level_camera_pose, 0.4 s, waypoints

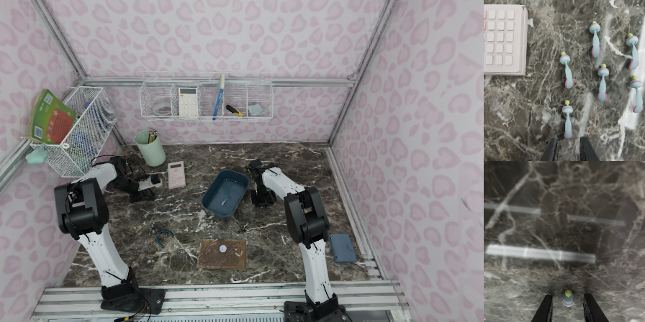R 88 859 465, 1 100 -1, 99 -1 14, 28. L -393 835 499, 48 87 12, 26 -1 -97, 21. Camera 877, 0 76 64, 100 0 0
R522715366501600499599499514028 L402709375548587512526499403021

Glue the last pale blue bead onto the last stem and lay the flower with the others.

R522715367501600499599499514025 L402709375548587512526499404021
